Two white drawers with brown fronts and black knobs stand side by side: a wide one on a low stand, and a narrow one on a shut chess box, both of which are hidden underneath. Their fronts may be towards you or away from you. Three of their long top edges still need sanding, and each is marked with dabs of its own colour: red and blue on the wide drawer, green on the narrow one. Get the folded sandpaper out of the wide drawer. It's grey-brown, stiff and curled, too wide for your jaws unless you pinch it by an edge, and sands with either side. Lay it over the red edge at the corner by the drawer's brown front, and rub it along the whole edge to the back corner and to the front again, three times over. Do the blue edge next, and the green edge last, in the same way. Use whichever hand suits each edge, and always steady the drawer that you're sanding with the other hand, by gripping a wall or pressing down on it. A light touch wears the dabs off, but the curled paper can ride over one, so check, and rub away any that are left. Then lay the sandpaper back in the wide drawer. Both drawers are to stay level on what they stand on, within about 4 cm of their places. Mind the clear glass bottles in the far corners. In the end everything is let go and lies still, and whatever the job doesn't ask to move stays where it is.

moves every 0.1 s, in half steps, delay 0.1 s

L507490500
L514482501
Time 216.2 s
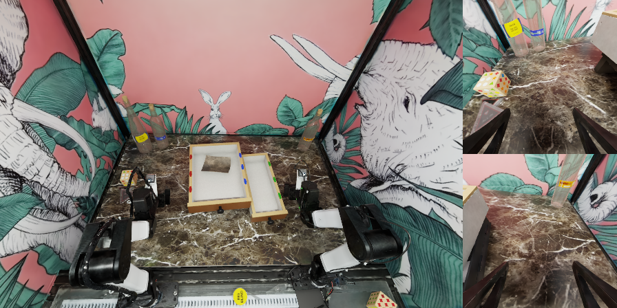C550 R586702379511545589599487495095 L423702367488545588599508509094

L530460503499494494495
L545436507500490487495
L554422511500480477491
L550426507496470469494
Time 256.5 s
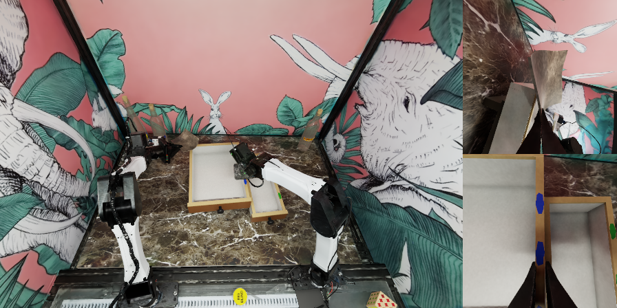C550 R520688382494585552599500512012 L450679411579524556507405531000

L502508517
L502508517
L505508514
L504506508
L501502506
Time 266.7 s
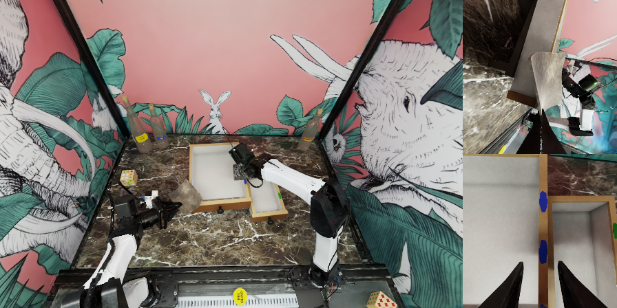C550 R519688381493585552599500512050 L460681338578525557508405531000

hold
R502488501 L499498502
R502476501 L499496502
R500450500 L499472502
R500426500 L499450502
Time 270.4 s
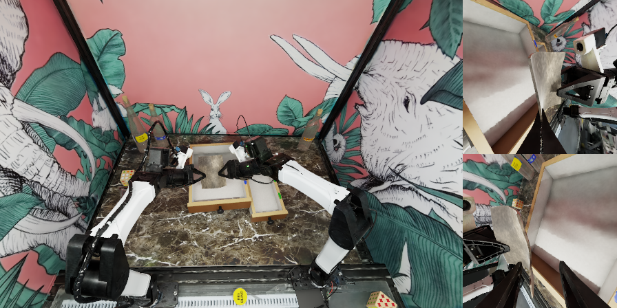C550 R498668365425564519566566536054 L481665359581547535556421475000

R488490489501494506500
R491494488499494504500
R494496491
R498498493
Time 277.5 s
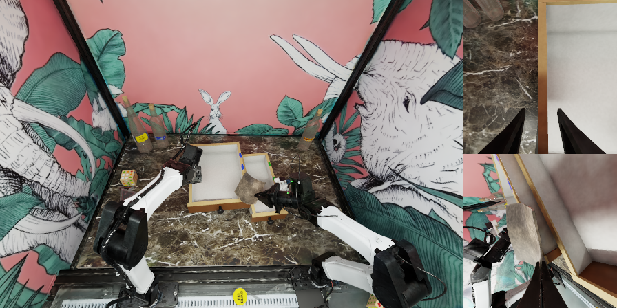C550 R531680349419547535534586462000 L463689374496586550599497514048

hold
hold
R502506501 L501500498498500499460
R502510504502498501500 L501500498498500499460
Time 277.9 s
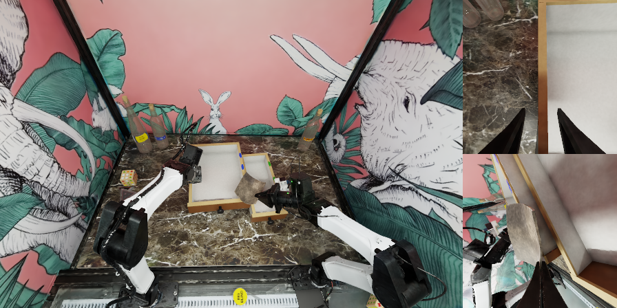C550 R531681349420548536534586461000 L463689373496586550599497514039

R502516504502498504500 L503500500498500499480
R501514506504498505500
R498510503505496506500
R498510503505496506500
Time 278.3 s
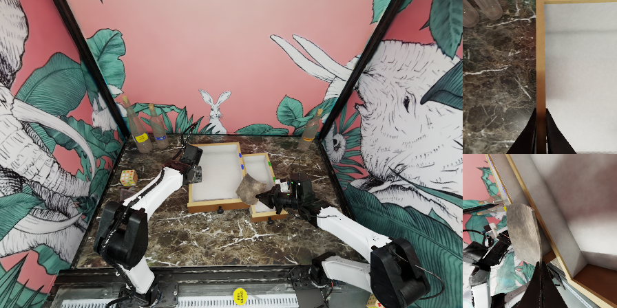C550 R532683350420547536533586460000 L464689373497587550599496513012

R497496518508494506500 L498498499500500500504
R494482531509494504500
R492484557506494502500
R488486582506496499500
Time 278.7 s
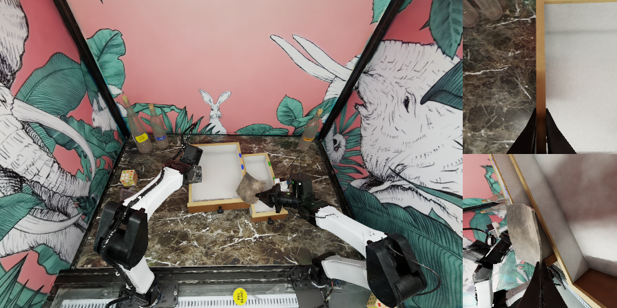C550 R532684352418544536530587462000 L464689373497587550599496513012

R487488583506496499500
R486492582504494501500
R487496583503494500500
R487500583501496498500
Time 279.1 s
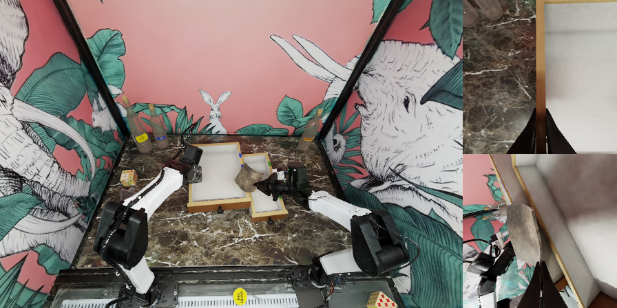C550 R531684365418545536531587461000 L464689373497587550599496513012

R487504583
R487506580498496499500
R488510582
R490512583
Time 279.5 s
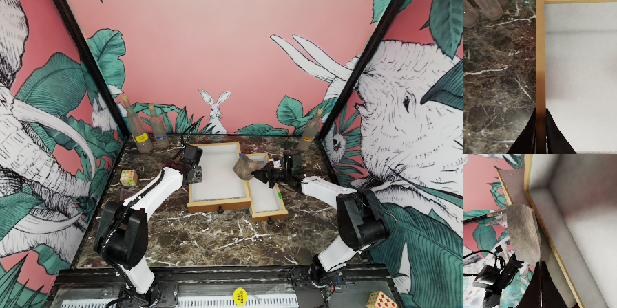C550 R529684380418545536531587461000 L464689373497587550599496513012

R488512582
R488514579495496496500
R488516579494496498500
R490516580492496497500
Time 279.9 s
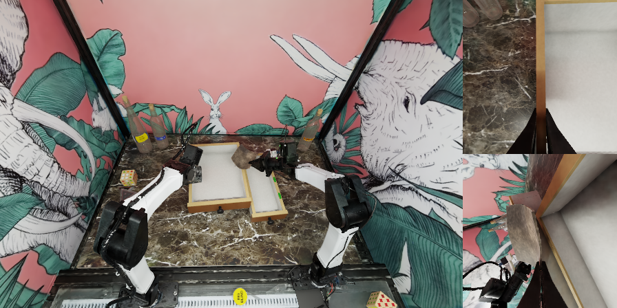C550 R527684394418544536530587462000 L464689373497587550599496513012

R492518577492498497500
R489520577492498497500
R489522577492496497500
R489524577492496497500
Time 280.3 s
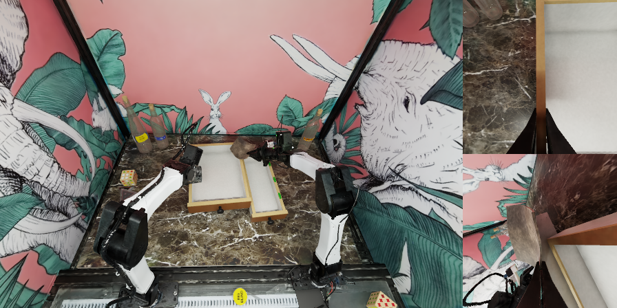C550 R526684409418545536530587461000 L464689373497587550599496513012

R492524574492498497500
R492526570491498496500
R493520555495498496500
R494516541500498497500
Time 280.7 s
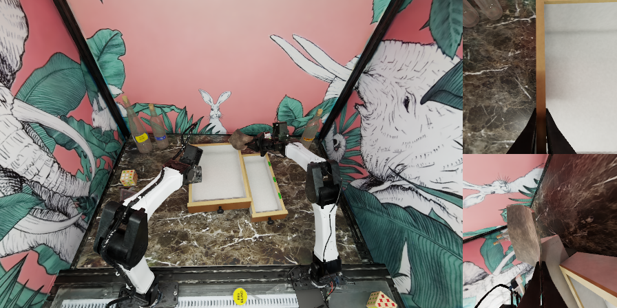C550 R524684422418545536530587461000 L464689373497587550599496513012

R493496502506498499500
R489476482512500501500
R493482450510500500500
R501484426507500500500
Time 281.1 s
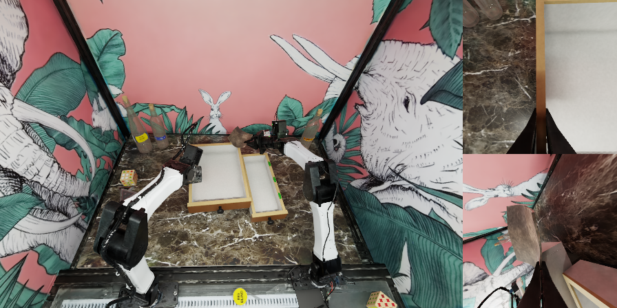C550 R524684424418543537530588463000 L464689373497587550599496513012

R499486422506498499500
R496488419507498500500
R493488417507498500500
R492492414504498501500
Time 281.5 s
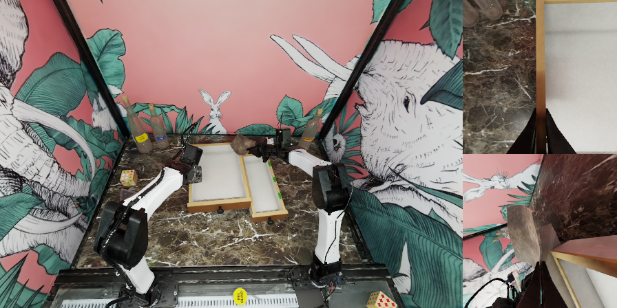C550 R527684411419544538530588463000 L464689373497587550599496513012

R494492412
R495494414
R496496412
R496496412
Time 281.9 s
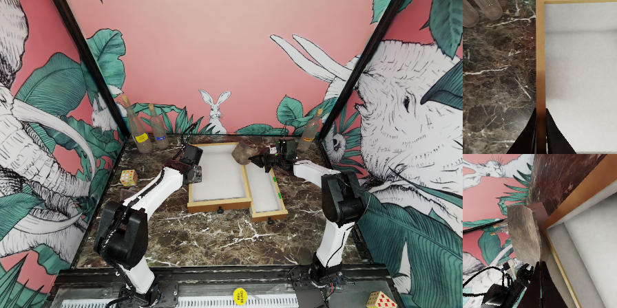C550 R528684397419543539529588463000 L464689373497587550599496513012

R498498410501496498500
R499500412
R499502412498498499500
R499504409
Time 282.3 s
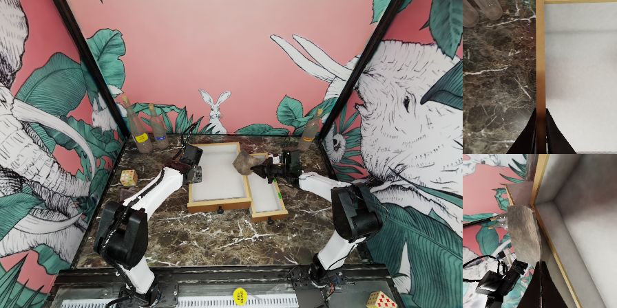C550 R529684383419543539529588463000 L464689373497587550599496513012

R501506410497498498500
R502510408494498498500
R505514408492498497500
R506518406491500496500
